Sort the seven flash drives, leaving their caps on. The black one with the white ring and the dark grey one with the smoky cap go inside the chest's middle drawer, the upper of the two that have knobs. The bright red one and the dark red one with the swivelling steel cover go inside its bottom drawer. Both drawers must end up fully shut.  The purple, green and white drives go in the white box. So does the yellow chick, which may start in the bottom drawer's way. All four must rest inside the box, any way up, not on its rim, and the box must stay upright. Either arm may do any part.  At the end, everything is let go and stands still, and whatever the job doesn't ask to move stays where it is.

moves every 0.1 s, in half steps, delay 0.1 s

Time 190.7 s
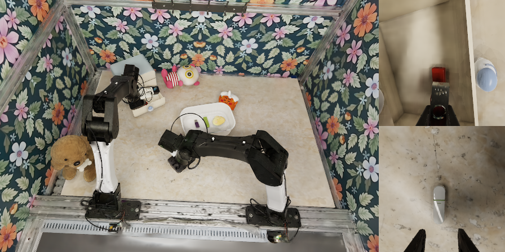C557 R494725348484598515573501568035 L444726428506594534534530411017

R504502500 L498500513505496503490
R507502499 L497500510505496503490
R507502499 L497498510504496505490
R507502499 L497498510504496505490
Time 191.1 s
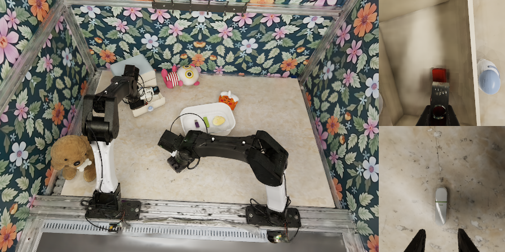C557 R494725348484597516573501568035 L444726429506593535534531411017

R507500499 L498498508503496504490
R505500498 L498498508
R504498500 L497498505
R502496501 L500498504
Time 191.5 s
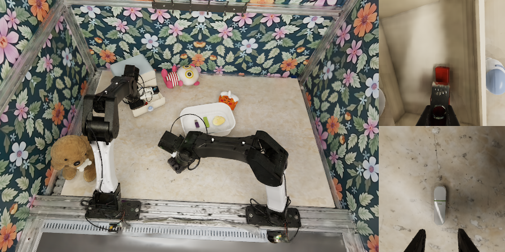C557 R494726348485598516573500568035 L443727429504593535536532412017

R502494501 L502494505
R500494500 L502494505
R500494500 L502494505
R500494500 L503494504
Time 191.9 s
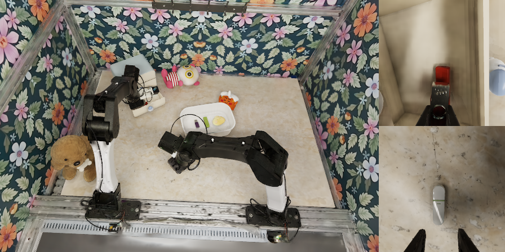C557 R495726348486598517574499568035 L443727429503593536536532412017

R500494500 L502496501
R500494500
R500494500
R500494500
R492508507 L503500499500502500514
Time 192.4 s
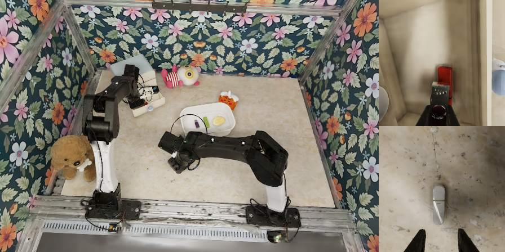C557 R495726348485597517574499568035 L443726430503593536536533413017

R486520511 L503500499501502498514
R479528514 L500498500500502500512
R479532514
R482538513
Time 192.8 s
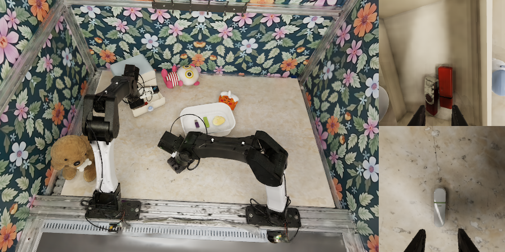C557 R494727348485597517574500568035 L443726430503593536536533413030

R485536512
R485532512
R487536511
R491540509
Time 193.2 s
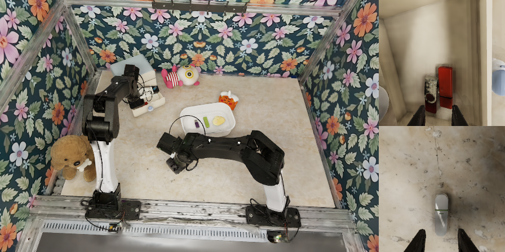C557 R492729349484597518574500568035 L443726430503593536536533413030

R494542508
R499540506
R502538505
R503534504
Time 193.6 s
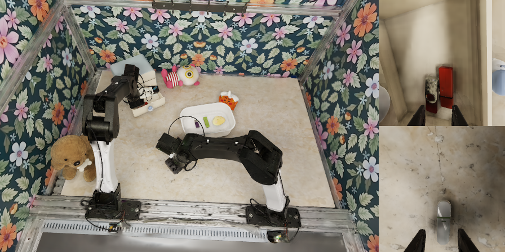C557 R491731350483597518574500568035 L443726430503593536535533412030

R503532504
R504532505
R504532505
R504526502
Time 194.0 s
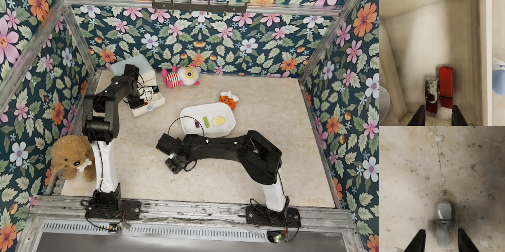C557 R491733350484597518574500568035 L443726430504593536535533412030

R502514501
hold
hold
hold
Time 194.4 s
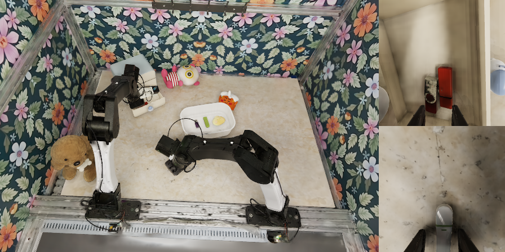C557 R491735349485597517573499568035 L443726430504593536535533412030

R499500502499500502473
R499500502499500502473
R501500498500500500486 L502484496501490494500
R500500496500498500494 L501466494502480487500
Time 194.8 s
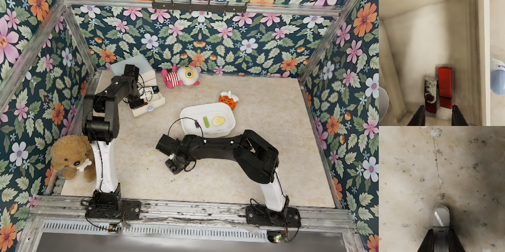C557 R491734350485597517574500568015 L443726430504593536535532412030

R504474500500500500494 L505452491504466479500
R507448508501502503494 L507438490507458474500
R514428525503504504490 L513426489510452471505
R520408544504506505490 L517426484511448470505
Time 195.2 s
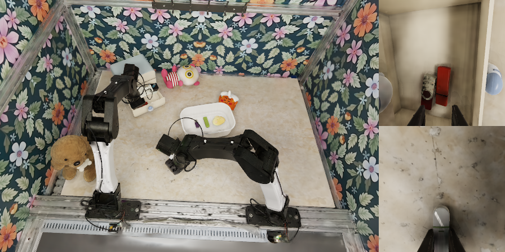C557 R493734351486598517574499567014 L445722429507593537552529419032

R519394564507508508490 L524438476511446470500
R521394569508508511490 L525454468509446469500
R526402567506506510490 L533462470514446469500
R528412564505504507490 L537460476518446469500
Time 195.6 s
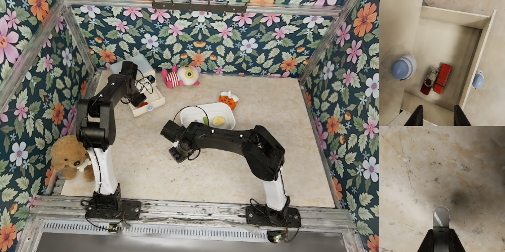C557 R497724362485597520578499563014 L448715424509591542573522436034

R527414566505502507490 L536458482524446472506
R527414566507502508490 L533456488527444473506
R529418567507502508490 L531462489531442475505
R531422567507502508490 L525468490532440478500
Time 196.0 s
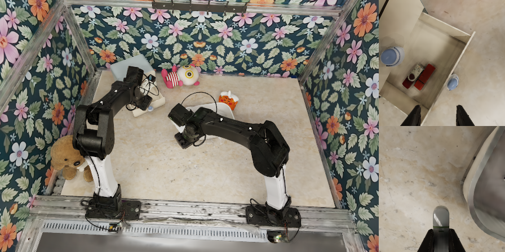C557 R502716374484596523580499559014 L455712419510586549588515455040

R530428569507502508490 L525476490535440480500
R529436571505502507490 L522480493539440482500
R531452572504502505490 L517488497542440483500
R531470572503502504490 L510490503544438484500
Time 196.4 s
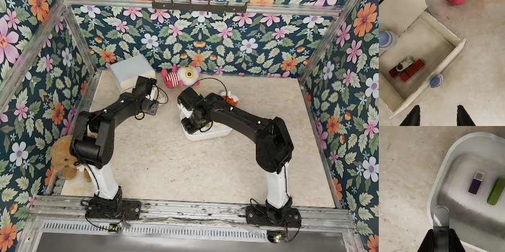C557 R507707387481594528583500556014 L461714414503581559597512478041

R531496567503504504490 L500492513548436486500
R528510564503504504490 L492494520548436489500
R518526557504504505490 L484498528550436490505
R507532556508504506490 L478512529548438493505
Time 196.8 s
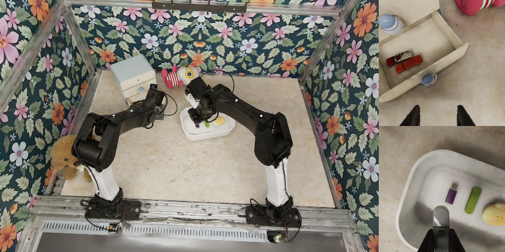C557 R515711397484595528585499552014 L464716415491570571600508504043

R497542546511504510490 L472528528546438499500
R494552533509504509490 L468530526545438500500
R494562521507504508490 L466526527546438503500
R490562520509504509490 L461520527547440504500
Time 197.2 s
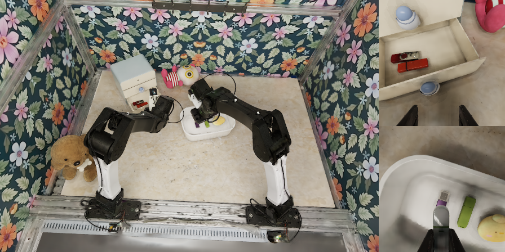C557 R516720401483594530586499550014 L463724418472559576595507529045

R486554518509504509490 L460508534542450506500
R486546518509504509490 L462496539537462503500
R485524520510502507490 L463480542529474501500
R487506516508502506490 L464476540522482500500
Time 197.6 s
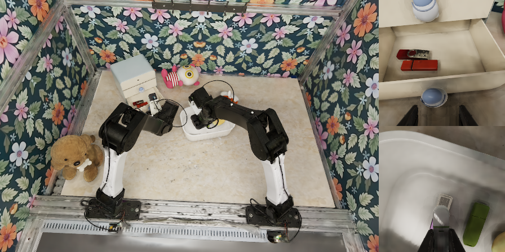C557 R516729402483593532586499550014 L460729423459549577590505544045

R488494514506502505490 L456480547517486502500
R490492511504502505490 L451486551512488504500
R492492507 L452492554509490505500
R492494507 L456494556507494504500
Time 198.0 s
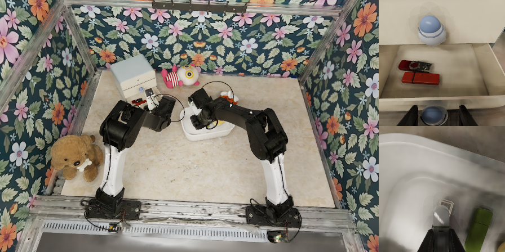C557 R515729403482593533586499550014 L454727430456546577587501549045

R494494508 L460496551504496505500
R495494506 L467498546
R495494504 L472498537
R495494504 L476500530
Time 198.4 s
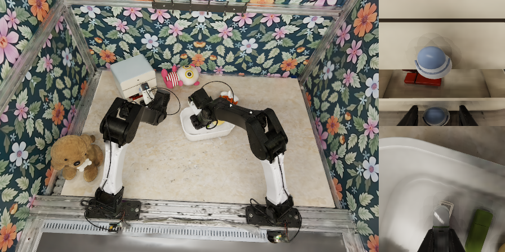C557 R515730403481592534587500550014 L450727438455545577587501550045

R497494505 L478500525
R497494505 L480502521
R498496504 L484500514
L483502511
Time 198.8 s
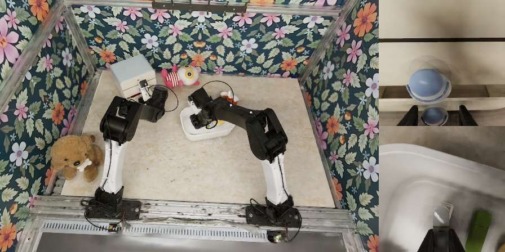C557 R515729404481592534587500549014 L448727441455545577587502549045

L482502513
L480502517
L480502517
L483502511
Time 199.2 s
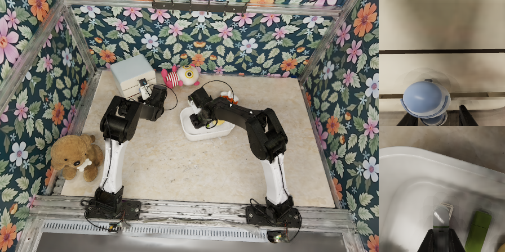C557 R515729404481592534587500549014 L447727444456545578587501549045

L486502506
L487502503
L487502503
L488502501
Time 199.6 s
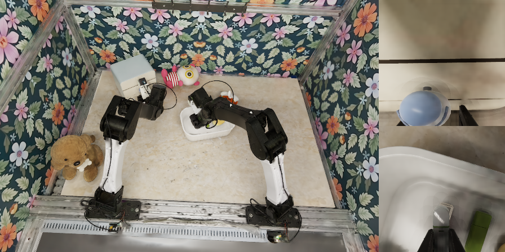C557 R515729404481592534587500549014 L447727444456545577587502549045

L490498502
L493494501
L493494501
L493494501
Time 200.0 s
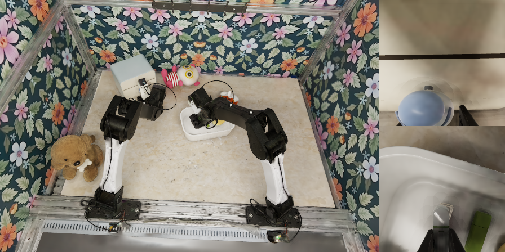C557 R515729404481592534587500549014 L446727444455545577587502549045

L494496499
L496498498
hold
hold
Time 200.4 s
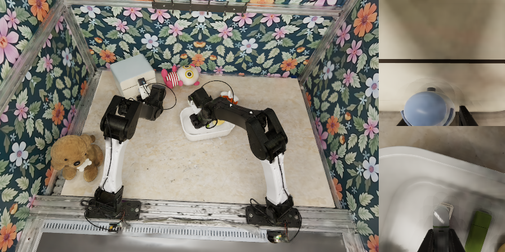C557 R515729404481592534587500549014 L446727444454543578586502550045

hold
R500498500500500500517 L510500480
R500498500500500500517 L518500464
R501474498500500500514 L530494446
R503450499 L541480438
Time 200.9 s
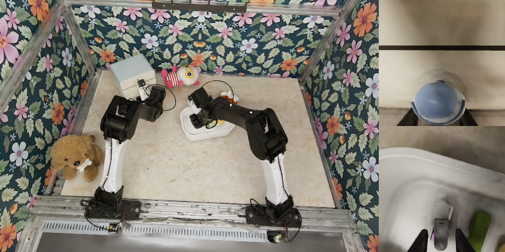C557 R515728404481592535587500549030 L445730441451544575585505552045

R522432493 L552454443505504496500
R544424484 L549438449508502493500
R570430473 L530450464505500494500
R584432471 L515470474
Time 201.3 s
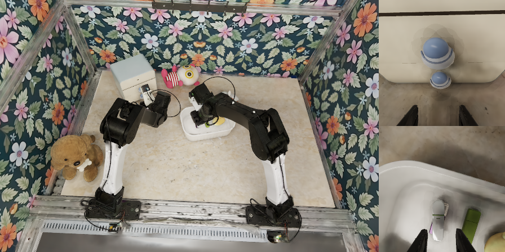C557 R518721405481592535588500548030 L451725434453542578586502551045

R591450463 L507488481
R589468458 L506494483
R587478457496494500500 L508492484
R585478456496494500500 L511490488
